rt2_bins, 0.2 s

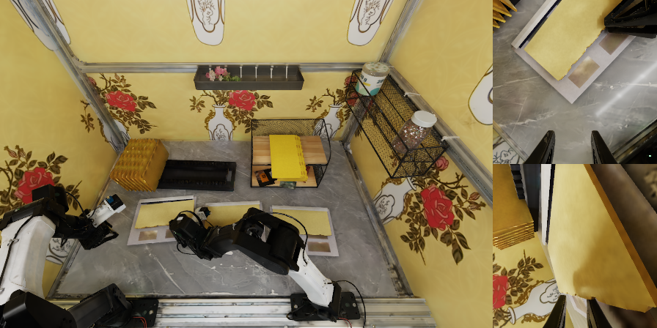R 270 197 36, 52 69 -50, -42 -31 -85, 19. L 205 352 146, 29 -23 -93, -70 -72 -4, 34. Camera -76 -70 799, 64 -1 -77, -3 -100 -1

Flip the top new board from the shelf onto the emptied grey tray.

0 128 129 123 111 130 147 197 137 118 115 117 116 110 135
